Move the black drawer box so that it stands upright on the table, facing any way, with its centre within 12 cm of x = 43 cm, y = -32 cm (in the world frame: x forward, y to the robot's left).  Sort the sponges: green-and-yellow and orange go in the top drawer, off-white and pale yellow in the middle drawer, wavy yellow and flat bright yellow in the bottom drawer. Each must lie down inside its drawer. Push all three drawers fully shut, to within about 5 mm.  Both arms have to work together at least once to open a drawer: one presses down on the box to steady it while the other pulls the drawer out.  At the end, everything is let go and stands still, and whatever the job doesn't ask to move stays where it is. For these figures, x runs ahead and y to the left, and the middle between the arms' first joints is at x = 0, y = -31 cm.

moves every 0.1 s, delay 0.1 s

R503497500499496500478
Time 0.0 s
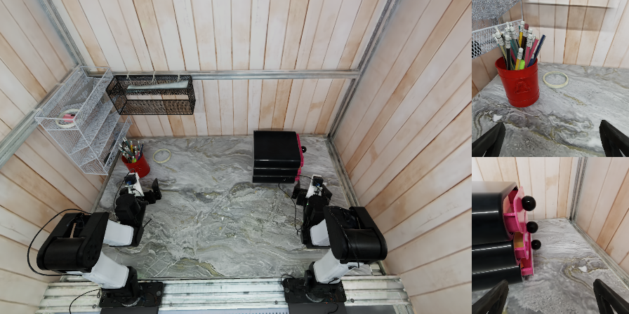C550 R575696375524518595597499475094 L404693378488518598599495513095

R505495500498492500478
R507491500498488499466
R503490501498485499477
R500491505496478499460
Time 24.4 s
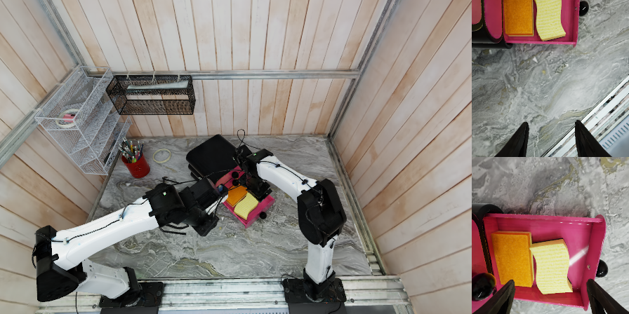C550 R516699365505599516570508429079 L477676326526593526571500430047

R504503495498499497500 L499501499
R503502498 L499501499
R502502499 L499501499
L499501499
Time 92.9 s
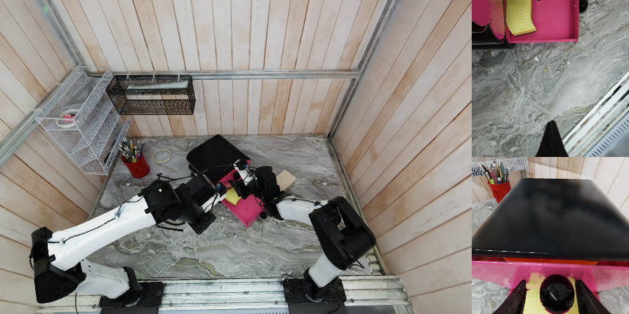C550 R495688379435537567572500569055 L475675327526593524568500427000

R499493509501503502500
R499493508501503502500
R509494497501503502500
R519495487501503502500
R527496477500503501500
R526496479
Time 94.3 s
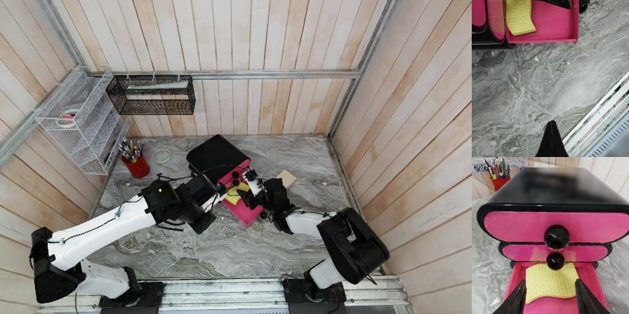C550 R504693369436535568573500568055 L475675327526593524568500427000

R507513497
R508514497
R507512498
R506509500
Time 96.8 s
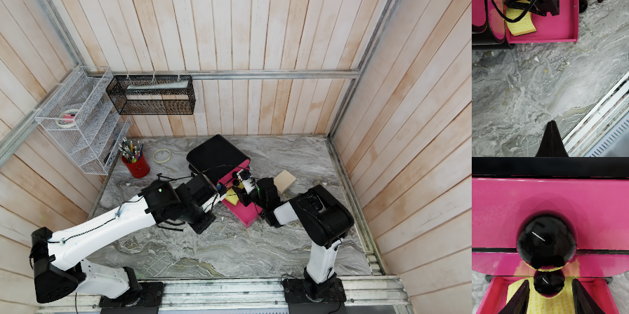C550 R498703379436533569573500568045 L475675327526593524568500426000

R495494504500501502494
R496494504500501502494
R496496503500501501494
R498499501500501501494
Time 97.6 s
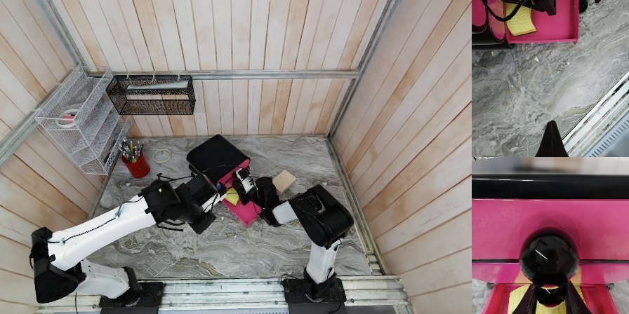C550 R497701380436531570574501568031 L475675327526593524568500426000

R501501501500500500495
R501501501500500500495
R501501501500500500507
hold
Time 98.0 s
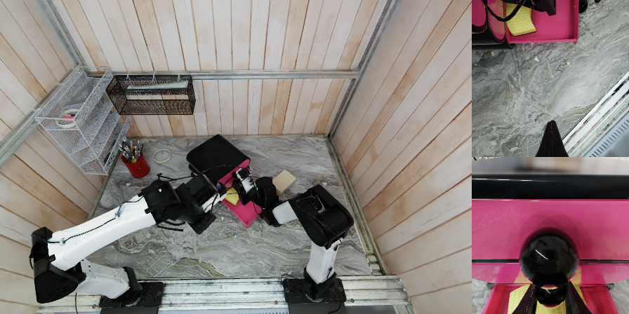C550 R497701380435531570574501568030 L475675327526593524568500426000

R508501492499500499500
R515501484497500497500
R525502472496500496500
R532502464494500495500
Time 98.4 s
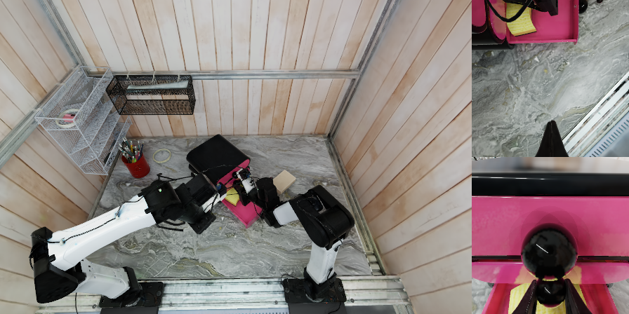C550 R500701377436532570574501567031 L475675327526593524568500426000

R527502470495500495500
R526502471495499495500
R528502470495499495500
R525502472496499495500
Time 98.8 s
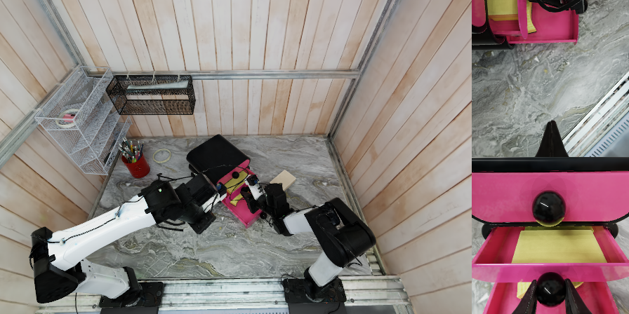C550 R508701368438538568575502567031 L475675327526593524568500426000

R527502470496499495500
R528501469496498495500
R525501472497498495500
R526502471496498495500
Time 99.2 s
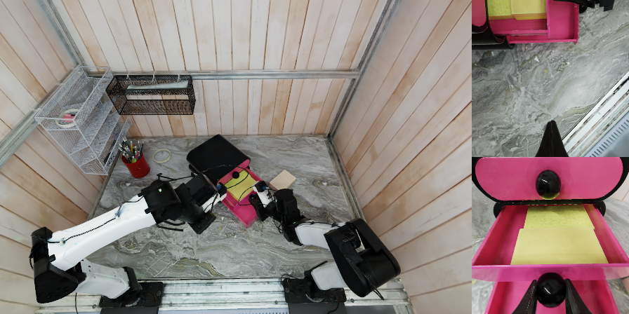C550 R516701359440544567575502566031 L475675327526593524568500426000

R527501469497498494500
R521501475498498495500
R518501477498498496500
R515501481499498496500
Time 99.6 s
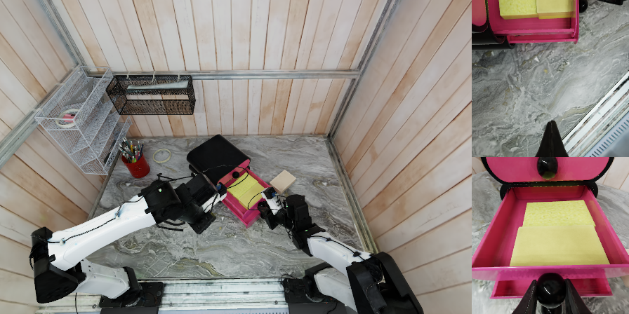C550 R523701352441549565575503566031 L475675327526593524568500426000

R512501485500498497500
R507501489501498497500
R503501495501498498524
R502500496502498498524
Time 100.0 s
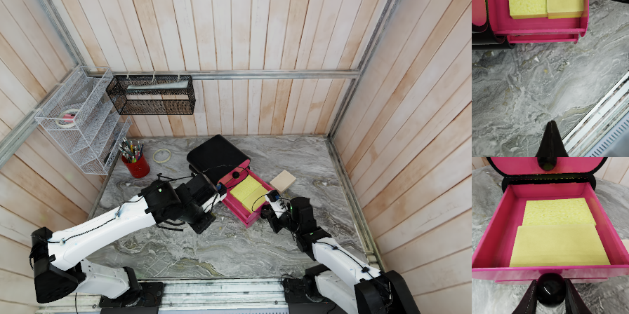C550 R525701349442550564575503566041 L475675327526593524568500426000

R502500496501498498513
R501500496
R501501496
R500501497
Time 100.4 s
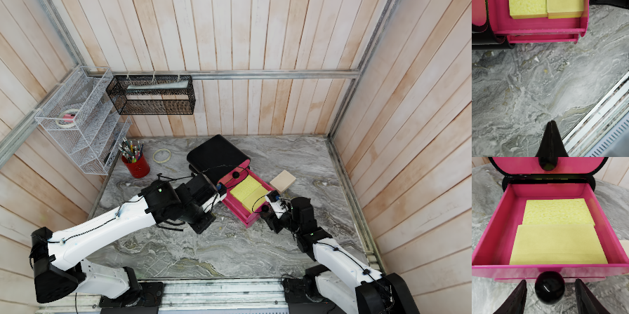C550 R526701349442550564575500567054 L475675327526593524568500426000

R500502497
R499501498
R502492496500499501506
R504483494500500501506
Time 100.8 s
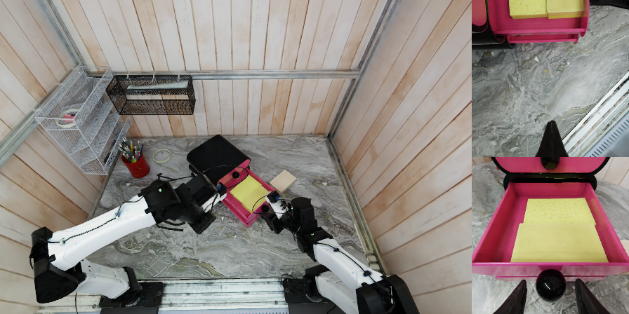C550 R526701348442551563574501567056 L475675327526593524568500426000

R506475493500500501510
R505470493500499500507
R502476497494506500500
R499485499487513500500
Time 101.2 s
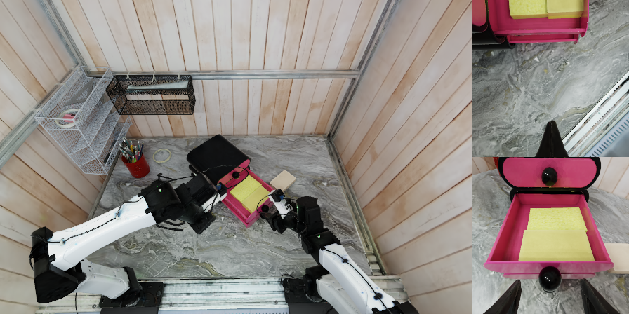C550 R528692347442548566575499566066 L475675327526593524568500426000

R498493502483520501500
R501495505481525501500
R504495509481528501500
R505495512481530501500
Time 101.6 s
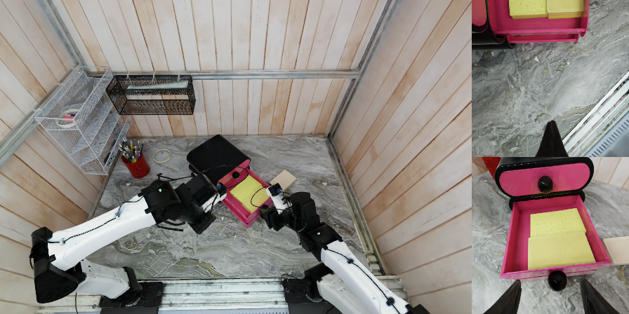C550 R525688346451558565583509554066 L475675327526593524568500426000

R505497513482531501500
R504498512483531501500
R504497512484531501500
R503495513485530502500
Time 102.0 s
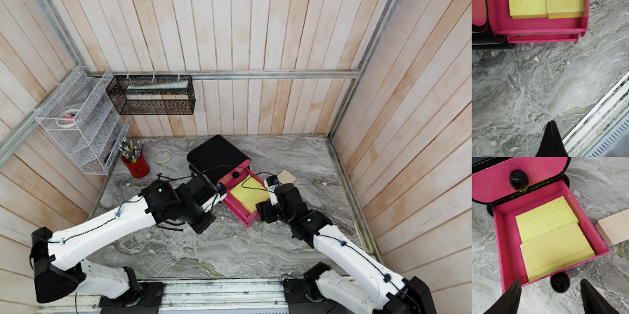C550 R524688349466571562594517531066 L475675327526593524568500426000

R502496513485530501505
R501497512485530501505
R500498510484529501505
R501498509485529500500
